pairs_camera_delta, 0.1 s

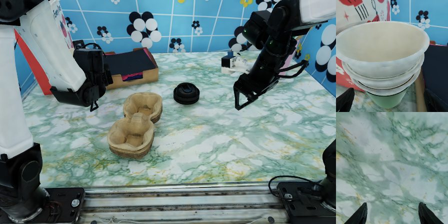R 224 -33 569, -13 66 74, 75 -43 50, 69. L -281 -130 685, -45 -36 82, 89 -30 35, 94. Camera 427, -1 -75 -66

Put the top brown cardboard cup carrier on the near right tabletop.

R: position x=-38 y=-11 z=-16 rotation rx=+0.4 ry=-2.5 rz=-2.9 grip=+1 | L: position x=-8 y=-16 z=+3 rotation rx=+5.7 ry=-1.1 rz=+1.8
